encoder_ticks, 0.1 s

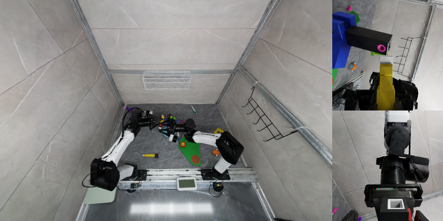R joints 43 98 51 62 -51 -64, 237 91 304, -7 98 16, 26 -14 96, 67. L joints -12 70 54 -10 56 -77, 299 96 301, 31 -92 -23, 23 -16 96, 17. Camera -122 65 910, 65 -1 -76, -1 -100 0
2536,3160,2625,2753,1473,1325,67,1906,2850,2665,1937,2686,1171,17

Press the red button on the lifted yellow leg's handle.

2541,3162,2646,2747,1481,1311,68,1906,2850,2665,1937,2686,1171,0
